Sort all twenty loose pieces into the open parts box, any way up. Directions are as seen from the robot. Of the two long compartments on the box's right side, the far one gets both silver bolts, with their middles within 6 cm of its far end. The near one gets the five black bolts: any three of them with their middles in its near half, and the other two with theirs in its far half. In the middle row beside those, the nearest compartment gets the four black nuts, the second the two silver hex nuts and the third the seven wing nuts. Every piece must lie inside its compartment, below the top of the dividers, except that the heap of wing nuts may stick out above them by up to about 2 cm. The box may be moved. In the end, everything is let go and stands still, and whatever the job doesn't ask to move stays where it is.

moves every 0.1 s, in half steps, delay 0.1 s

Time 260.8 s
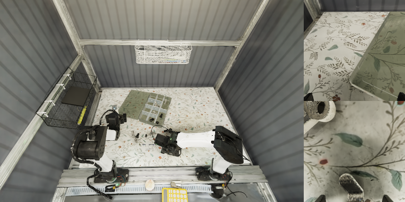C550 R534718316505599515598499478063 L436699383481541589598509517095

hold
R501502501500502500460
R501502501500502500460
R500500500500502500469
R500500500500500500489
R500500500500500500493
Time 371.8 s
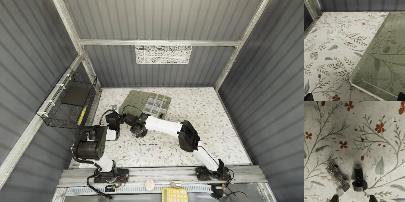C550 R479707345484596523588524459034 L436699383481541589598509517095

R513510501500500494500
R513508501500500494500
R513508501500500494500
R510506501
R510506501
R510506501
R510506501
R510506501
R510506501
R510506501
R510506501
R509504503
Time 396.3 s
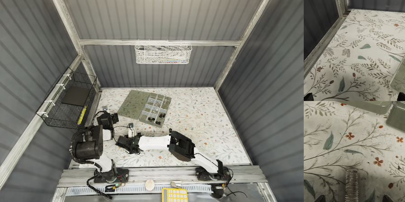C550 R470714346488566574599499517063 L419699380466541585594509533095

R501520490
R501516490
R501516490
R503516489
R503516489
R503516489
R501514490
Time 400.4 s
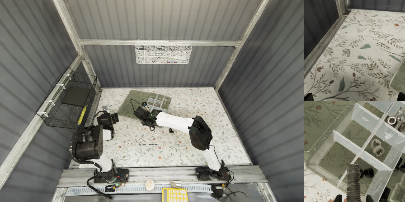C550 R498694371497577564596484523027 L419699380466541585594509533095

R526424545497490511490
R531432554499490510490
R531440557497490509490
R538446564496488507490
R524446550497490509490
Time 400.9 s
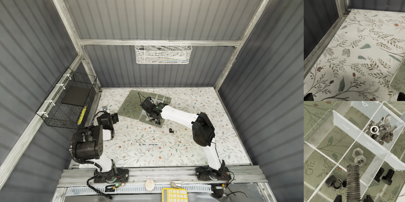C550 R507692381499580560595482526027 L419699380466541585594509533095

R528450555497490509490
R531454554496488507490
R537458563494488506490
R524466548497490506490
R529474553496490504490
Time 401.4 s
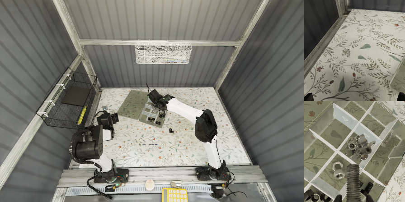C550 R517688392498581558594482528027 L419699380466541585594509533095

R532482553493488502490
R537478566492486503490
R525476549494488506490
R535476550496490504490
R537478552494490503490
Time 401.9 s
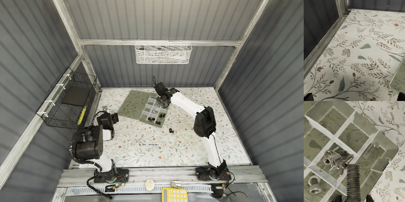C550 R526687403499583555593481530027 L419699380466541585594509533095

R538478564494488503490
R522480546494488506490
R535486542494488503490
R533488535494488503490
R529484539496488504490
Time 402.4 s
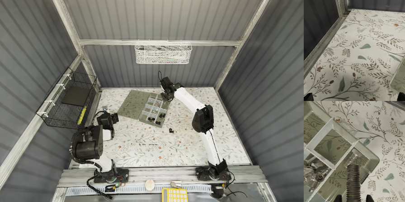C550 R534688414501585552592479533027 L419699380466541585594509533095

R522484535497488506490
R515484522497490506490
R503492511497492506490
R492496506499494507490
R489500506500496508490
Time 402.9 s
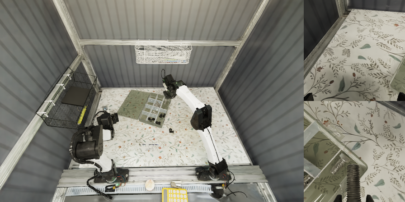C550 R539689419501587550591478535027 L419699380466541585594509533095

R487500507502496510490
R486500509503498508490
R485502510503498508490
R483500512504498510490
R483500512504498510490
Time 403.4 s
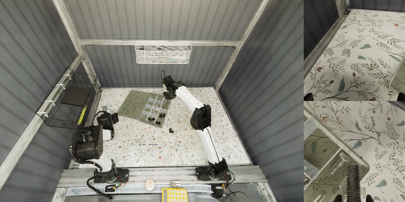C550 R540693419502587549591478536027 L419699380466541585594509533095

R485496510504498510490
R485490510504498510490
R483488509504498510490
R485488507504498510490
R485486507504498510490
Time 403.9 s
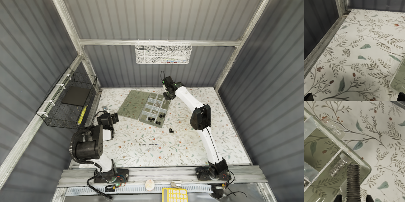C550 R539694419502587549591478536027 L419699380466541585594509533095

R485486507504498510490
R485484507504498510490
R485484507504498510490
R485484507504498510490
R485484507504498510490
R485484507504498510490
R486484506503498508490
R487486505504498507490
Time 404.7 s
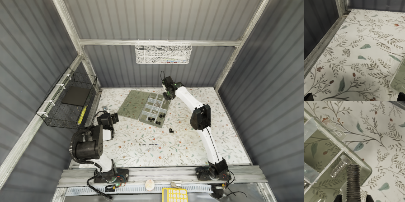C550 R539694420501587549591479536027 L419699380466541585594509533095

R490486504503498506490
R493488504
R493488502
R496488502
R496488502
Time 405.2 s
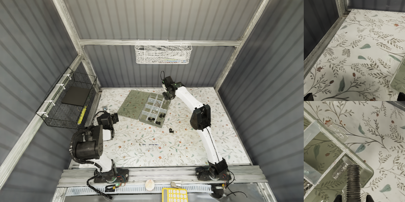C550 R538694420499587550591480536027 L419699380466541585594509533095

R496488502
R496488502
R496488502
R496488502
R496488502
R496488502
R497488503
R497488503
R499500499496500499490
R498512496490500496490
R491510497493500502490
